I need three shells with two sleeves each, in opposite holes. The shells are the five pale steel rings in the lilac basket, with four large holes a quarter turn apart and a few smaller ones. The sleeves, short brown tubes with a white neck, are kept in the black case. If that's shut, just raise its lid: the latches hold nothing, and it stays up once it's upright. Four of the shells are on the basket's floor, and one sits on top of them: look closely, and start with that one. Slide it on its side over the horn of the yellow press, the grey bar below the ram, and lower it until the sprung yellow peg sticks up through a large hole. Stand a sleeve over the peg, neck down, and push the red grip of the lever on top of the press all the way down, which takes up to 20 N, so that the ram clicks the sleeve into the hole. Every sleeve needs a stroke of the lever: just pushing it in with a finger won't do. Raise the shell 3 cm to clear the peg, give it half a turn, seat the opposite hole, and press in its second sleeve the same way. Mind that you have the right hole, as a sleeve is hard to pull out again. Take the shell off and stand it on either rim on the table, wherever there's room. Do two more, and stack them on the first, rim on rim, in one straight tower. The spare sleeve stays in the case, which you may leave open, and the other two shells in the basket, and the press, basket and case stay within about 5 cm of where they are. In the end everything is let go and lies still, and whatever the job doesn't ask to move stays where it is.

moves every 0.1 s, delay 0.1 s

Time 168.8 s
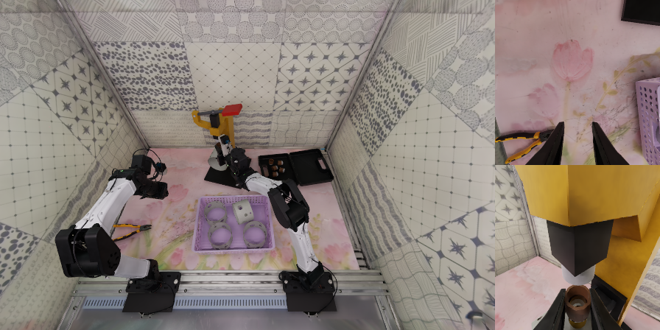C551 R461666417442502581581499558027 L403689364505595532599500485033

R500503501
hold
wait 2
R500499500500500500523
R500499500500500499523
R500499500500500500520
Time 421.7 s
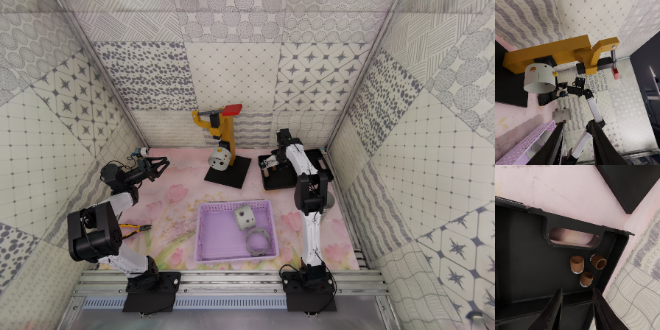C551 R536702416487594532462465586034 L413654384583494556506402481032

R505518499494496497500
R505517498494497498500
R504517497494497498500
R503517498494497498500
R503518498494498498500
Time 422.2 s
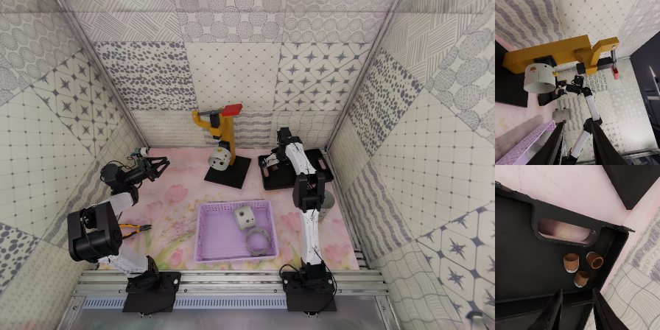C551 R537703420488594533459465584034 L413654384583494556506402481032

R503518495494498498500
R503518493493498498500
R503516492493498499500
R502515491493498499500
R502516490493498499500
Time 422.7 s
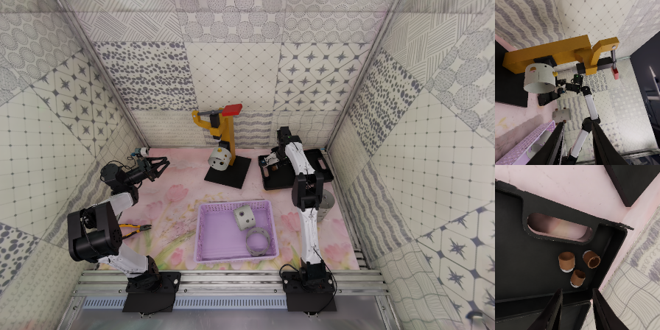C551 R538704423488594533458465584034 L413654384583494556506402481032

R501516489493498499500
R501516490494498499500
R501514491494499499500
R501511493496499500500
R500508494497500500500
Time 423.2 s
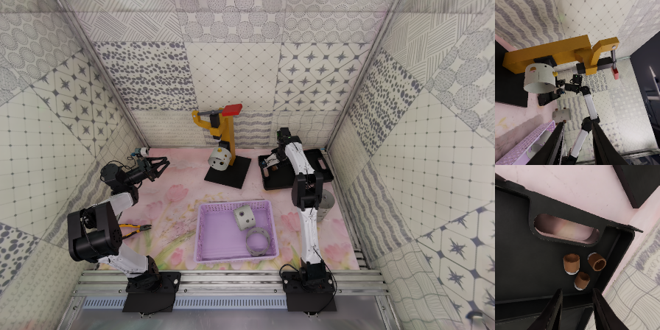C551 R538706421489595530457469585034 L413654384583494556506402481032

R500505497
hold
R499498501
R499498501
R499498501
R499497501
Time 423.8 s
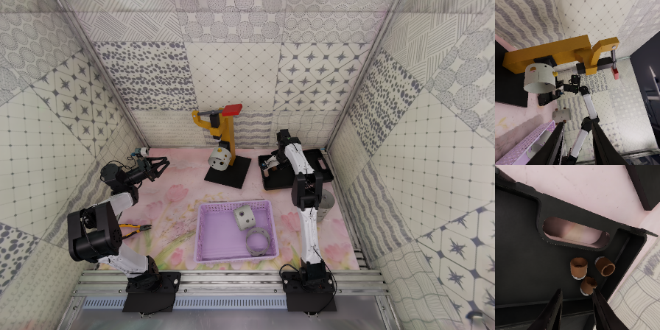C551 R538708419489596527457471585034 L413654384583494556506402481032

R499496502
R499495502
R499495502
R499495502
R499495501
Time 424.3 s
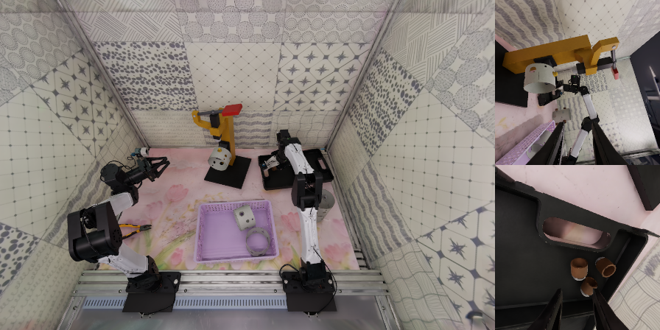C551 R538709420489596527457471585034 L413654384583494556506402481032

R499495501
R499496501
R499496501
R499496500
R499496500
R500496501
R499499505502500500500
R498501509503500500500
R498510511
R497518510501500500500
R497520508
R497526506
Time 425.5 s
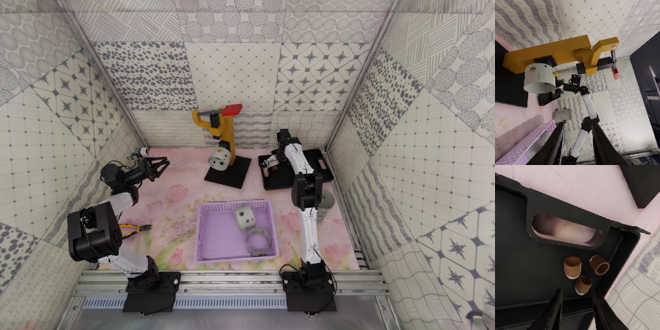C551 R538708422489594531457467584034 L413654384583494556506402481032

R497531506
R497530505
R498530504497500500500
R498528503497500500500
R497527502497500500500
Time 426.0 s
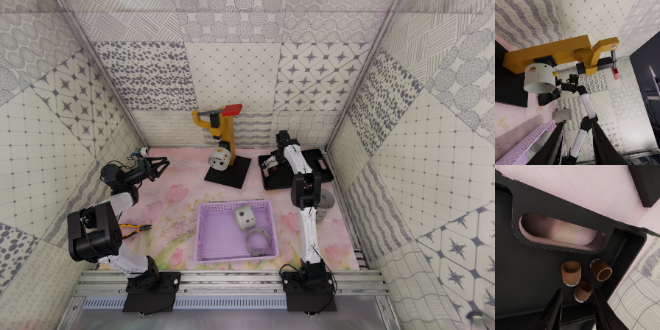C551 R538712424489594531457467584034 L413654384583494556506402481032

R497529501496500499500
R497532500495500499500
R498532500495500499500
R499527500496500499500
R499522500
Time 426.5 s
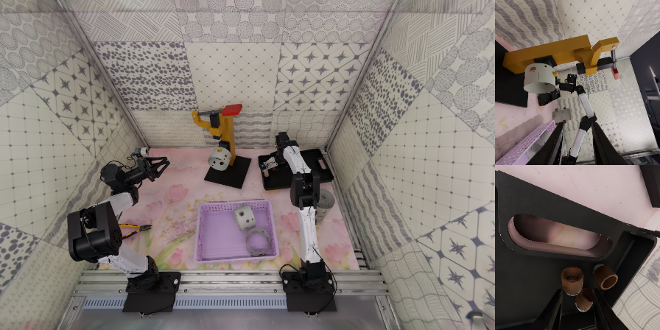C551 R538716424489595529457469585034 L413654384583494556506402481032

R499518501
R499518500
R499518500
R499518499
R499517499
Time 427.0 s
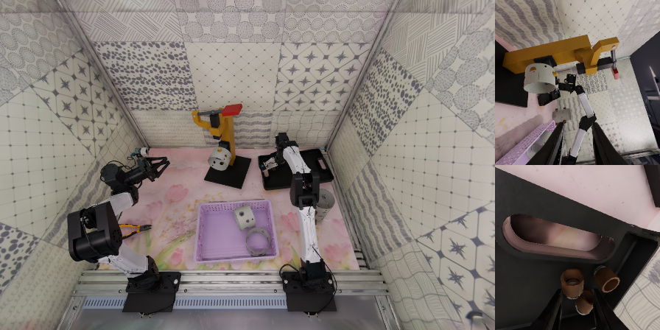C551 R538717424489595529457469585034 L413654384583494556506402481032

R499512499
R499505500
hold
R499498501
hold
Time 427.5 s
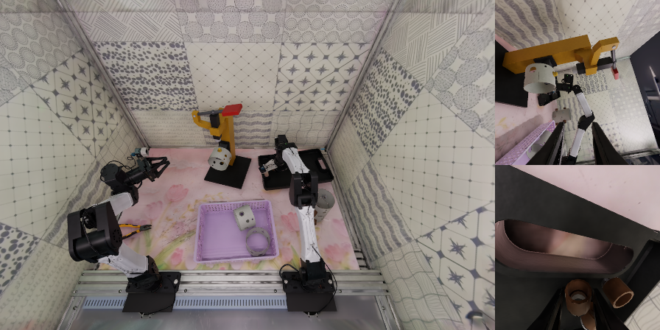C551 R538721424489596527457471585034 L413654384583494556506402481032

hold
hold
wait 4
R500499500500500500466
R500499500500500500466
R500499500500500500475
